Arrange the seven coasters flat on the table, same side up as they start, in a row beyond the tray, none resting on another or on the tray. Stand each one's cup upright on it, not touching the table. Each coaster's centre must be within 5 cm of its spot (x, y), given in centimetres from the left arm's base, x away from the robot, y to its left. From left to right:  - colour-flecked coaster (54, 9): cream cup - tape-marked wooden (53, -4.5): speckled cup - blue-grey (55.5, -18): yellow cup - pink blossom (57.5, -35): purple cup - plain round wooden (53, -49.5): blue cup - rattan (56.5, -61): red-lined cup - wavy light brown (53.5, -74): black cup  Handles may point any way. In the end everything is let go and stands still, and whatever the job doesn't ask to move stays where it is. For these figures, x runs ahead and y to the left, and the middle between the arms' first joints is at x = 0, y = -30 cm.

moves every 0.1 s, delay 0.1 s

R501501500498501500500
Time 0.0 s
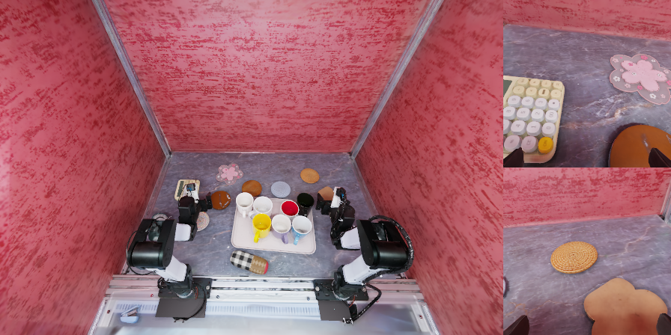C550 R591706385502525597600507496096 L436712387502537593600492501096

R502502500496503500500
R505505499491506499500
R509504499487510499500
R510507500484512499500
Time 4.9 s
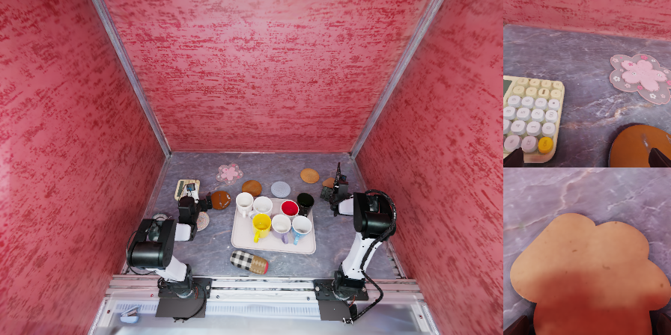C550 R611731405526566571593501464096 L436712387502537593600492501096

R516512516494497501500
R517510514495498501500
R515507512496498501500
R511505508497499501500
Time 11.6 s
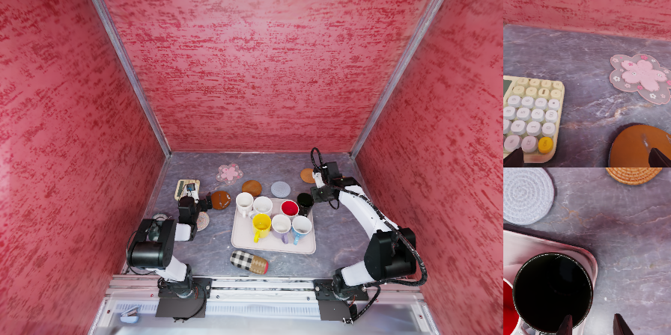C550 R572699377494592539599500515032 L436712387502537593600492501096

hold
R500506502
R500510504
R500520507
R500526512
R500530514
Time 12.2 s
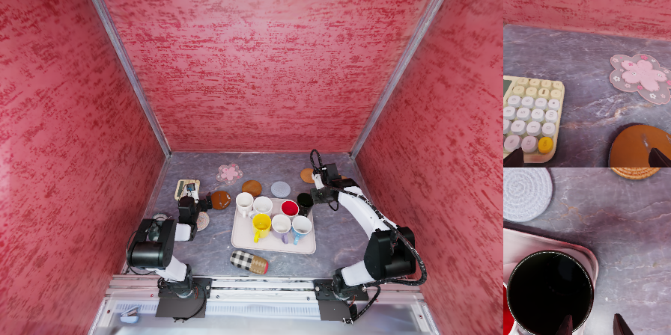C550 R572703376494593537599501515032 L436712387502537593600492501096

R499527516
R499520516503500500500
R499515516504500500500
R500509513503500500500
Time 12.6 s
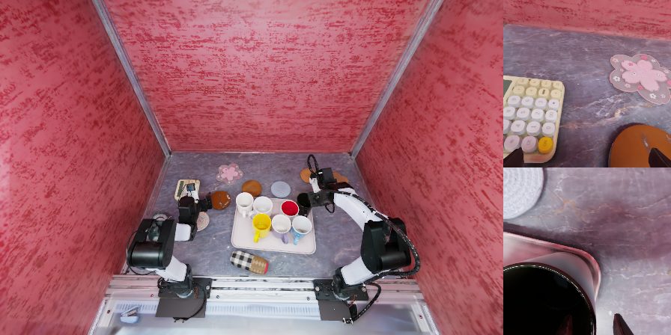C550 R572712378494593536599501515032 L436712387502537593600492501096

R500505509
R501503507502500500481
R501503506502500500481
R501504505501500500486
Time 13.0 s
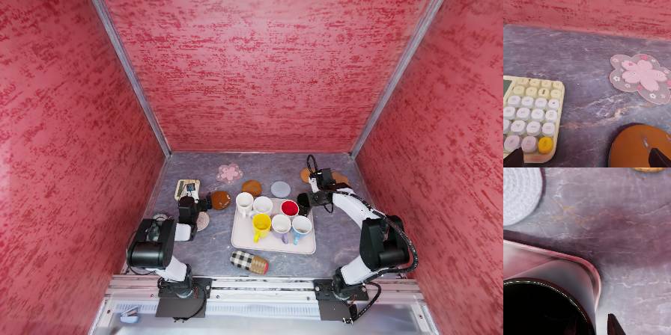C550 R571713380493592538599501516018 L436712387502537593600492501096

R503505503500500499495
R503505502500500498495
R504506501
R504507500499500498493
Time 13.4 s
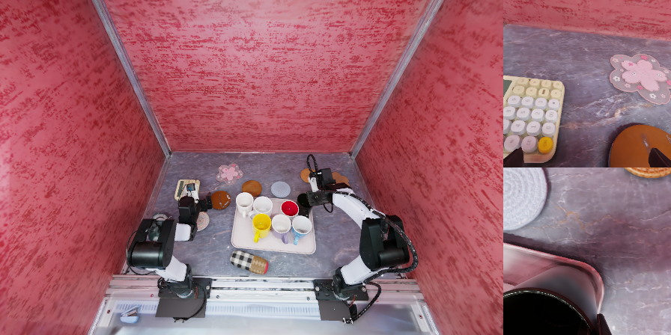C550 R571713381492592539599502516007 L436712387502537593600492501096

R503507500499500499494
R503501500499501499494
R503495500
R503481500
R503467500
R503462501
